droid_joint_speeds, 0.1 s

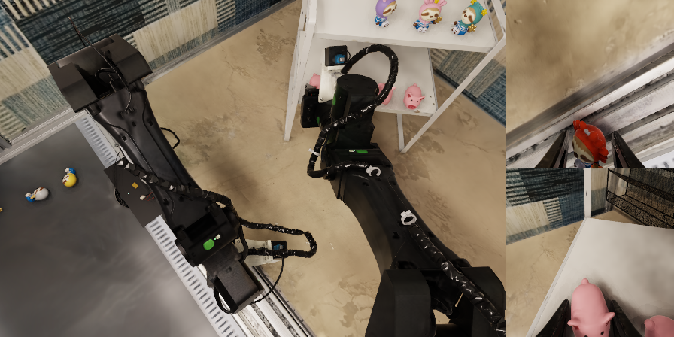R joints 53 113 80 10 -3 -2, 349 165 175, 51 77 -39, 83 -55 -1, 41. L joints -92 94 52 -44 -8 -59, 14 29 18, 12 -6 -99, -53 -85 -1, 39. Camera -22 -80 700, 27 33 -91, 78 -63 0

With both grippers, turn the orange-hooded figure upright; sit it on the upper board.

[0.00, 0.00, 0.00, 0.00, 0.00, 0.00, 0.56, 0.00, 0.00, 0.00, 0.00, 0.00, 0.00, 0.67]
